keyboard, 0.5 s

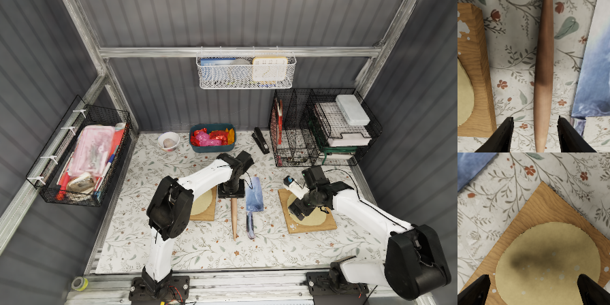R 281 806 393, -12 94 32, 73 -14 67, 88. L 6 812 430, 0 100 8, 100 -1 1, 45. Camera 882, -1 77 63, 100 1 0

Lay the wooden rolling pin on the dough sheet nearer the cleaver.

R> a4 f1 s5 k2 q2 l1 L> d10 f2 s4 k3 x1
